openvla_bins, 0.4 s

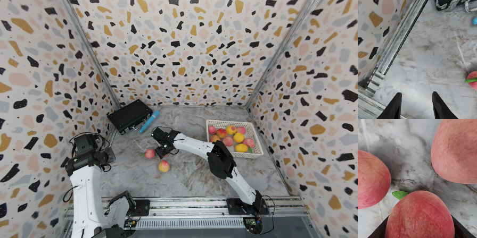R -102 215 803, -27 49 83, 71 -47 52, 68. L -369 197 629, -26 23 94, 86 -39 34, 40. Camera 790, 2 -64 -77

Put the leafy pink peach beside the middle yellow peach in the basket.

141 106 98 128 128 128 127 128 128 128 128 128 128 108
